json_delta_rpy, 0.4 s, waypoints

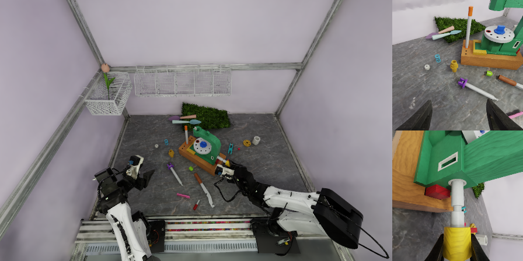R 280 -126 110, 88 21 -42, 47 -35 81, 28. L 222 286 199, 78 -45 -43, -50 -87 1, 64. Camera -113 59 888, 63 -1 -78, -2 -100 0

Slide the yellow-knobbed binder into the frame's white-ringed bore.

{"right": {"position": {"x": 1.9, "y": 1.7, "z": 2.5}, "rotation": {"roll": -1.7, "pitch": -3.8, "yaw": 0.1}, "grip": 0.00}, "left": {"position": {"x": 0.0, "y": 0.0, "z": -0.2}, "rotation": {"roll": 0.1, "pitch": -0.1, "yaw": 0.0}, "grip": 0.71}}
